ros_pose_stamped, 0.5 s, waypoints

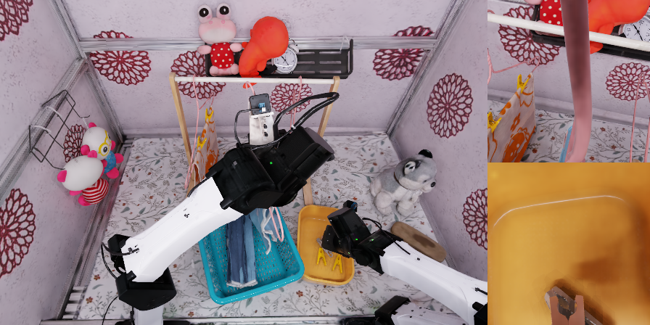R 241 -207 74, 52 5 -85, -25 -94 -21, 15. L 297 28 469, 96 13 -25, 15 -98 8, 5. Camera -130 61 886, 64 -1 -77, -2 -100 -1
right_pose: {position: {x: 0.2408, y: -0.2068, z: 0.0743}, orientation: {x: -0.950, y: 0.153, z: -0.263, w: 0.070}}
right_gripper: {position: 0.0147}
left_pose: {position: {x: 0.2969, y: 0.0280, z: 0.4693}, orientation: {x: -0.786, y: -0.085, z: -0.613, w: 0.017}}
left_gripper: {position: 0.0049}

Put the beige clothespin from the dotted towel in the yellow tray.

right_pose: {position: {x: 0.2420, y: -0.2083, z: 0.0704}, orientation: {x: -0.952, y: 0.148, z: -0.261, w: 0.061}}
right_gripper: {position: 0.0000}
left_pose: {position: {x: 0.2963, y: 0.0316, z: 0.4622}, orientation: {x: -0.786, y: -0.073, z: -0.612, w: 0.049}}
left_gripper: {position: 0.0000}
